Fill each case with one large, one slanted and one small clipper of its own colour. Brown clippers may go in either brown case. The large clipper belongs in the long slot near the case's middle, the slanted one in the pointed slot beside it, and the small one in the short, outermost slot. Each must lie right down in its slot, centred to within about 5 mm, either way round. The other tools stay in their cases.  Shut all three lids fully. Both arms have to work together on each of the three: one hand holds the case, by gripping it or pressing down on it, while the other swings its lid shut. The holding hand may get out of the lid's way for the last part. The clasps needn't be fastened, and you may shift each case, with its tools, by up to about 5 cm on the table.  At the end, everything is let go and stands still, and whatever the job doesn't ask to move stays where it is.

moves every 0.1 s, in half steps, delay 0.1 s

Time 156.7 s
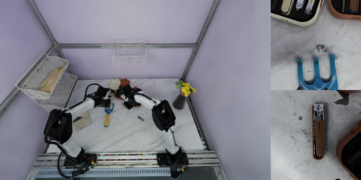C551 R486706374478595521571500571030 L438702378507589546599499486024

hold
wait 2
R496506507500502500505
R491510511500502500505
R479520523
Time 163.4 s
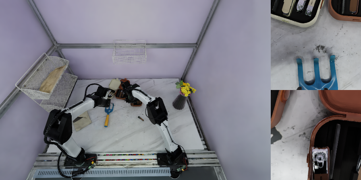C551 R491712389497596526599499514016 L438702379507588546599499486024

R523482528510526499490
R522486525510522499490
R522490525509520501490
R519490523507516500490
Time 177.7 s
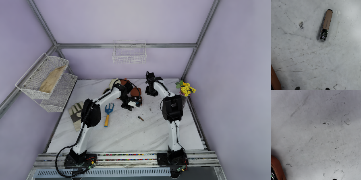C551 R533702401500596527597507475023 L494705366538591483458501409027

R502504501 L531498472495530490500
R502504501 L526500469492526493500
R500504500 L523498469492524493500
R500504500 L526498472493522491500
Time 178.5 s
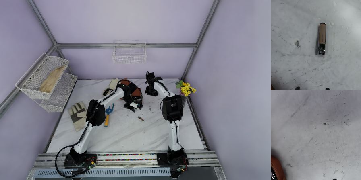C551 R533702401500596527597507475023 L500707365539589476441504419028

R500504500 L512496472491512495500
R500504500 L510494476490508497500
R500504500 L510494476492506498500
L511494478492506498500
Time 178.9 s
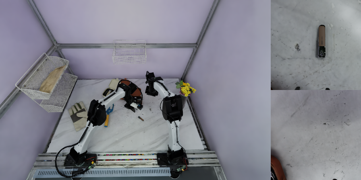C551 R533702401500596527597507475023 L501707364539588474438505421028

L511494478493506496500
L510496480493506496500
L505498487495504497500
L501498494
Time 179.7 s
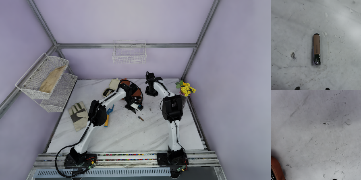C551 R533703401500596527597507475023 L503706361540587470436503423028

L504504498501498503500
L510508492
L520518482498496503500
L529528471497494505500
L523528477496494507500
L521528480497492505500
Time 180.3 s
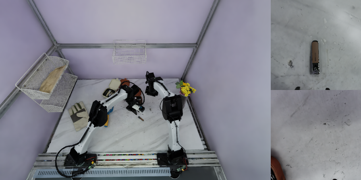C551 R533703401500596527597507475023 L506708358539586468435501424028

L520524491498492503500
L517530491498490503500
L514526492500492504500
L511528490500494504500
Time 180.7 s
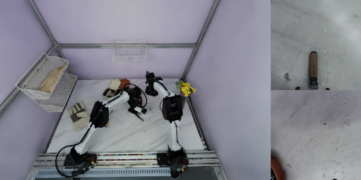C551 R533703401500596527597507475023 L509711355538586468437499423028

L508526495500494504500
L505528499500494504500
L503528499500494504500
L501532498500494504500
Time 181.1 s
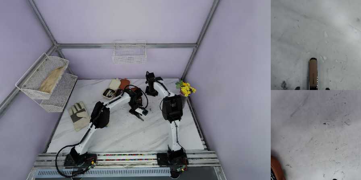C551 R533703401500596527597507475023 L510713354538586468437499422028

L500532496500496504500
L501526498
L502520501
L499518502
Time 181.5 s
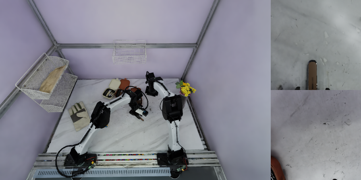C551 R533703401500596527597507475023 L511715353538586467437498422028

L497518501
L497518501500496504500
L496516500500496504500
L497514501
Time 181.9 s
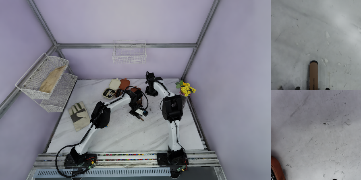C551 R533703401500596527597507475023 L511716353538586468438498422028

L497510501
L499504502
hold
hold
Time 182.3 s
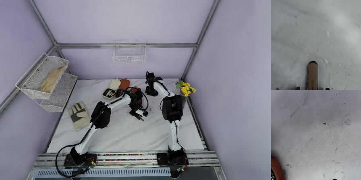C551 R533703401500596527597507475023 L511717353538587468439497421028

hold
hold
hold
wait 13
L500496500500500500472
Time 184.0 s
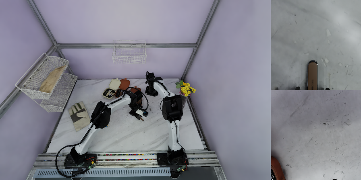C551 R533703401500596527597506475023 L510718353537587468439497421028

L500496500500500500472
L500496500500500500490
L500498500500500500490
L500496500500500500490
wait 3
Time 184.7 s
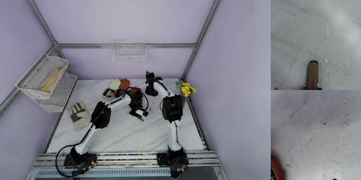C551 R533703401500596527597506475023 L510718353537587468439497421011

hold
L502492501
L502486501
L499476506500496500490
L498468511502494501490
L495460520503486502490
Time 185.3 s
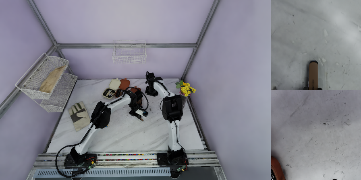C551 R533703401500596527597506475023 L510717353536587467439496421011

L488458528503478507490
L479458539504466509490
L476454548505458510490
L468454560507450511490
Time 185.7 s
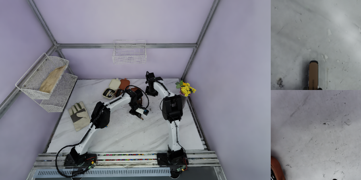C551 R533703401500596527597506475023 L509714355535589470446493416011

L466456568507446511490
L466460568510444511490
L468464569510442511490
L471466569511442509490
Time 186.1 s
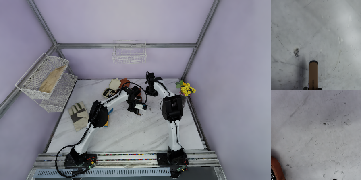C551 R533703401500596527597506475023 L503711362534592479468490406011

L470470570512440507490
L468474572513440505490
L467478574511438504490
L467480574512438503490
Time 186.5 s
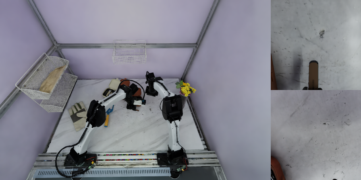C551 R533703401500596527597506475023 L498709370532594490495491401011

L467482574512438503490
L468482572513440501490
L467478574516440500490
L467478574517438499490
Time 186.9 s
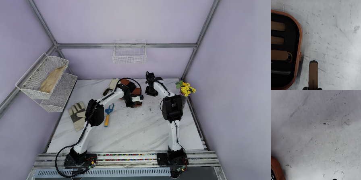C551 R533703401500596527597506475023 L493710378529596500522493403011

L466476575518438497490
L468474577519438495490
L467474578519438495490
L467474578519438492490
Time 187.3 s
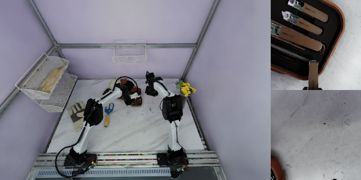C551 R533703401500596527597506475023 L488710385525596511548497412011

L465476577519438492490
L466478580521438492490
L464480579521438492490
L465486577522438490490
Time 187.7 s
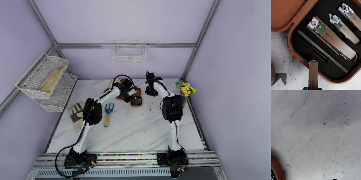C551 R533703401500596527597506475023 L483709392522595521570500428011

L464490576521438489490
L463494578522438487490
L465492577523442488490
L473494565520454491490
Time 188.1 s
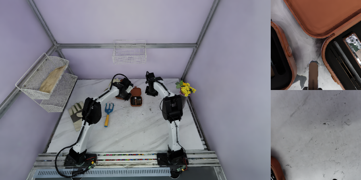C551 R533703401500596527597506475023 L479709399517593531586501449011

L475500557519460492490
L476504551516464493490
L476508551516468493490
L479510543514474497490
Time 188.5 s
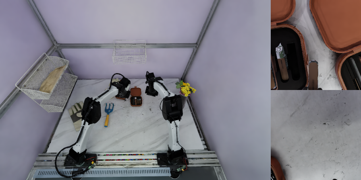C551 R533703401500596527597506475023 L476708404515591538594500465011

L478514540511478497490
L477516538511480497490
L477520538511480497490
L477524535510484499490
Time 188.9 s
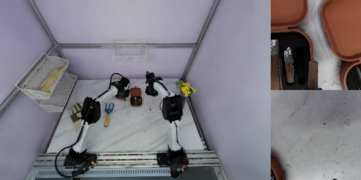C551 R533703401500596527597506475023 L475708406514590541596498472011

L479522534509486501490
L483518532509490501490
L484520530509490501490
L485520528509492501490
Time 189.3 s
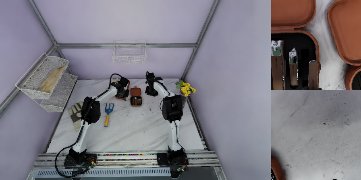C551 R533703401500596527597506475023 L474709407513590542597498475011

L485520526508492502490
L485520526508492502490
L486516527508492502490
L486516527508492502490
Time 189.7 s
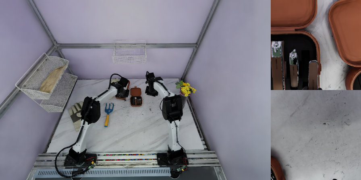C551 R533703401500596527597506475023 L473709408513589543597498475011

L488516521506494501490
L492514514
L496508507
L502500504
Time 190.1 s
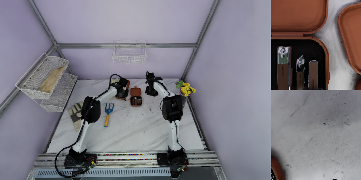C551 R533703401500596527597506475023 L471712410511588546598499478011

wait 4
L501502498
L501506498
L501508498
L501510498
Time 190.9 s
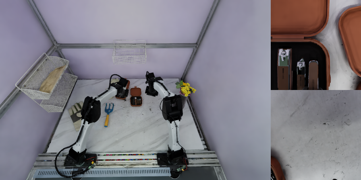C551 R533703401500596527597506475023 L471712411511588547598499478011

L501510498
L503508499
L503508499
L503508499
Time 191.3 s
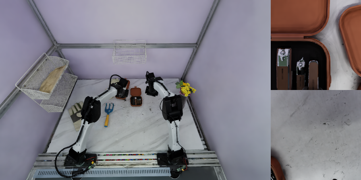C551 R533703401500596527597506475023 L471712411511588547598499478011

L501506498
L501506498
L501506498
L501506498
L501504498
hold
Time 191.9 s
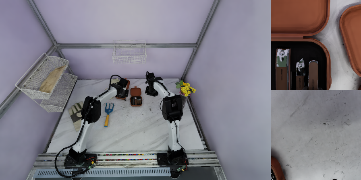C551 R533703401500596527597506475023 L471713411511588547598499478011

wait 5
L502502501
hold
L502506501
L501508498497502501490
L501510498
